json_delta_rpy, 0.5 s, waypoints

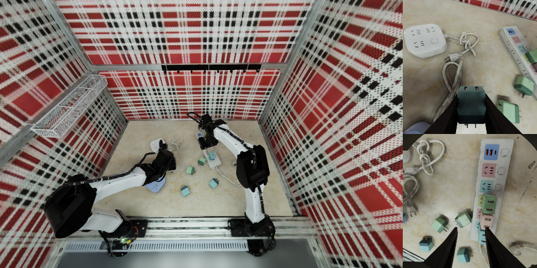R 406 -90 122, 20 20 -96, 42 -90 -10, 50. L 331 117 81, 69 -11 -71, 2 -99 17, 39. Camera -53 -67 796, 64 0 -77, -1 -100 -1

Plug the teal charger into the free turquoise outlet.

{"right": {"position": {"x": -65.1, "y": 51.6, "z": 51.6}, "rotation": {"roll": 10.9, "pitch": 9.3, "yaw": 13.0}, "grip": 0.53}, "left": {"position": {"x": -21.2, "y": -46.3, "z": 45.0}, "rotation": {"roll": -5.6, "pitch": -23.8, "yaw": -18.1}, "grip": 0.00}}
